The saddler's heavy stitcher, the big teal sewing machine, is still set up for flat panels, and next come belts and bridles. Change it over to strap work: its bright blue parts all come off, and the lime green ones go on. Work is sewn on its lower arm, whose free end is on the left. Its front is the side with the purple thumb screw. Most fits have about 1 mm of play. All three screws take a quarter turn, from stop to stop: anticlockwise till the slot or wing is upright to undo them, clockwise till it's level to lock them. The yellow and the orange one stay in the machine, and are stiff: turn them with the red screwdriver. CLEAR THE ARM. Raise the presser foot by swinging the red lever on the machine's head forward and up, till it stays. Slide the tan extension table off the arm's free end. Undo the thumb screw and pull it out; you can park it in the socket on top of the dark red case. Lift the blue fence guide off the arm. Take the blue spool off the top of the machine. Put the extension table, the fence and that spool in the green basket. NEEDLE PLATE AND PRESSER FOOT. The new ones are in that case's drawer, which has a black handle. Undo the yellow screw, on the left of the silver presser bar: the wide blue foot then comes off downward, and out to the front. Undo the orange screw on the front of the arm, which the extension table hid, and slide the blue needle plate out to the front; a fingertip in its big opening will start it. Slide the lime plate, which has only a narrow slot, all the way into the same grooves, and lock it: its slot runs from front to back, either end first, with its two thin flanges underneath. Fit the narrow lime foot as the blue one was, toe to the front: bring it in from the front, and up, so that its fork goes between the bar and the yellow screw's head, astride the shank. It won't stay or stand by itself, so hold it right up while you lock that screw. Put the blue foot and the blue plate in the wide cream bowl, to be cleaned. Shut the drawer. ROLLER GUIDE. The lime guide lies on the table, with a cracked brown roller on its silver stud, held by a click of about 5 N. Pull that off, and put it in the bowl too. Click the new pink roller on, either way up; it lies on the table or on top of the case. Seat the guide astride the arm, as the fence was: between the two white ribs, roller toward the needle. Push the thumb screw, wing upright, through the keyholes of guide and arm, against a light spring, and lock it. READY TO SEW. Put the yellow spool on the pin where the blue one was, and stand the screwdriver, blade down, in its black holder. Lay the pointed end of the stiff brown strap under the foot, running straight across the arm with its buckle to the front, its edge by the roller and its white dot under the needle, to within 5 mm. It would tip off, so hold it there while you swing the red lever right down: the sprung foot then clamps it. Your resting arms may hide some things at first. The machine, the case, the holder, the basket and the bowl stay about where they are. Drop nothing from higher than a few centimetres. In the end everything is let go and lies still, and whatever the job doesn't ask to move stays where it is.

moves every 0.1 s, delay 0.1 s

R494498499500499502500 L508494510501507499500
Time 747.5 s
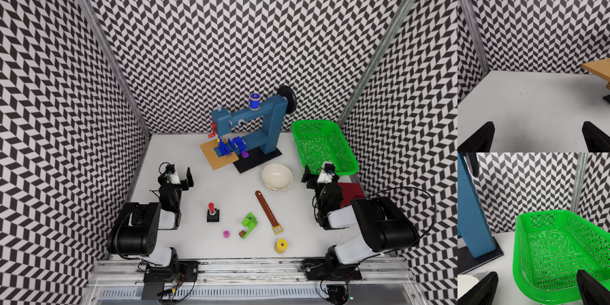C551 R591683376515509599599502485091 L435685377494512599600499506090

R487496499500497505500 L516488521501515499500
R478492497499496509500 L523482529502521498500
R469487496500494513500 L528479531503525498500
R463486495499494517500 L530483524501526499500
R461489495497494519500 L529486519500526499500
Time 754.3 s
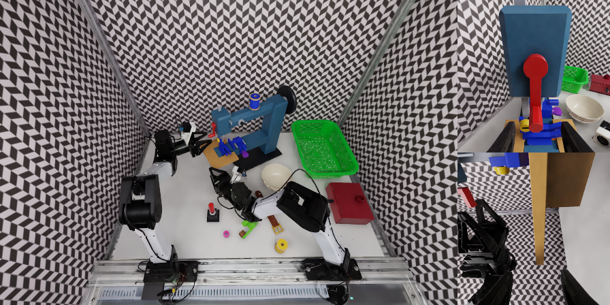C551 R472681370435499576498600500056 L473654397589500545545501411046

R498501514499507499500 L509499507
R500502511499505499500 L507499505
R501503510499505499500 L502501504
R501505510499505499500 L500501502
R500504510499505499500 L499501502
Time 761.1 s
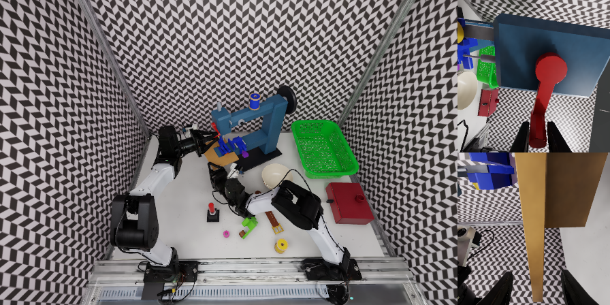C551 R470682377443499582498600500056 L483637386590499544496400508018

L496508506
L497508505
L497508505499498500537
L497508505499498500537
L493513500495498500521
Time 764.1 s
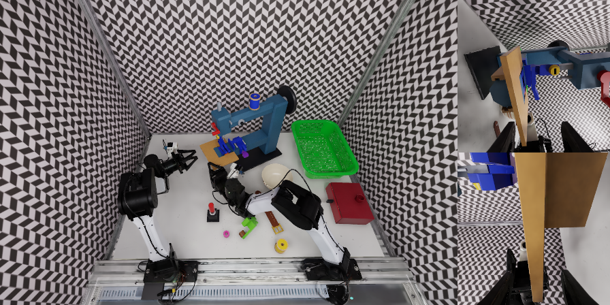C551 R470682377443499582498600500056 L457675390587496549502401488046

L517527495488504498500
L516528497487504498500
L515528499486503498500
L514528499486503498500
L511527499486502498500
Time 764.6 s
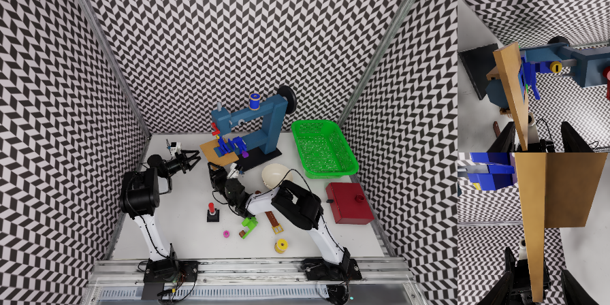C551 R470682377443499582498600500056 L461675390588495548502401487046

L508527499486502498500
L506527498486502498500
L506527498486503498500
L507527497486503498500
L507527497486503498500
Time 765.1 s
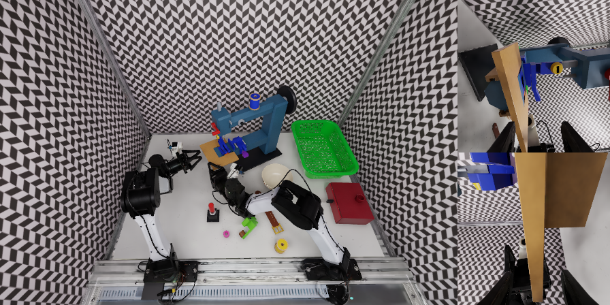C551 R470682377443499582498600500056 L461676390587495548502401487046

L506524497487503499500
L504519497489502499500
L502513497492502499500
L501509497495501499500
L501507497496501500500
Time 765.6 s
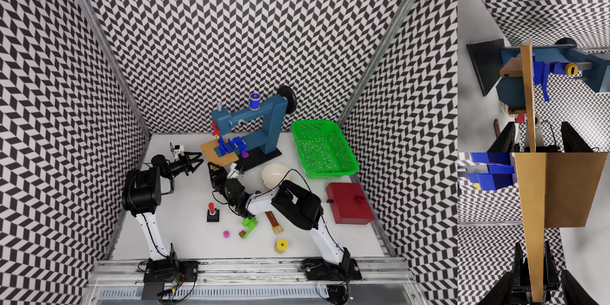C551 R470682377443499582498600500056 L462681390588499548500400497046

L501503497
L501501497
L501499498
L501497499
L500496499
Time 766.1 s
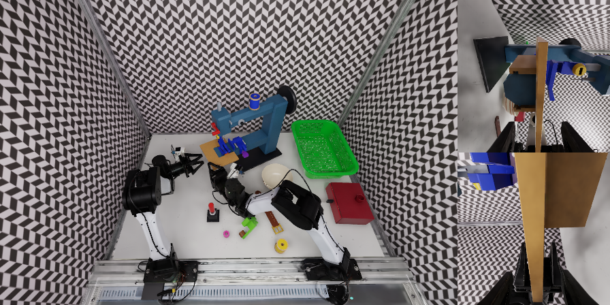C551 R470682377443499582498600500056 L463683390588500547500400500046

L500496499
L500496500
L500495500
L500495500
L500495500
L500496500
L500497500
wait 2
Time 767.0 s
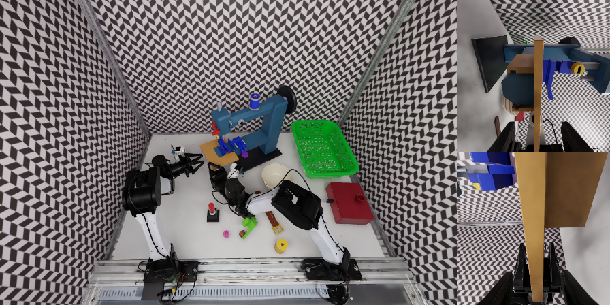C551 R470682377443499582499600500056 L463682389589500546500400499046

hold
L505499503
L510499505
L513498507
L508498508
L505498510501498499500
L503498511
L505498512
